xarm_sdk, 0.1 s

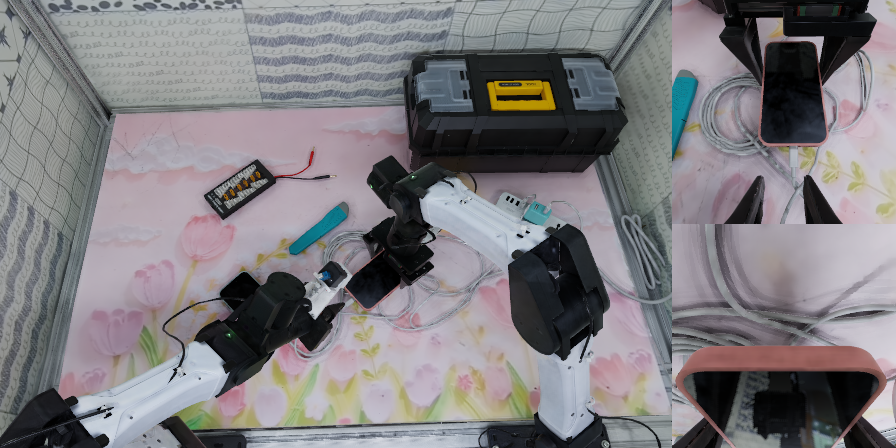R 313 -60 56, -17 18 -97, -78 -62 2, 73. L 239 49 100, 47 -61 -64, -79 -62 1, 26. Camera -18 42 921, 44 0 -90, -3 -100 -1
right.set_servo_cartesian([313.2, -60.1, 55.9, 179.0, 14.3, -51.8])
right.set_gripper_position(709)
left.set_servo_cartesian([239.3, 49.4, 99.8, 178.9, -50.4, -50.9])
left.set_gripper_position(250)

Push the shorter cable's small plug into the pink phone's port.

right.set_servo_cartesian([275.3, -61.7, 97.3, 180.1, 14.4, -54.4])
right.set_gripper_position(561)
left.set_servo_cartesian([232.1, 79.5, 110.1, 178.6, -46.2, -51.0])
left.set_gripper_position(251)
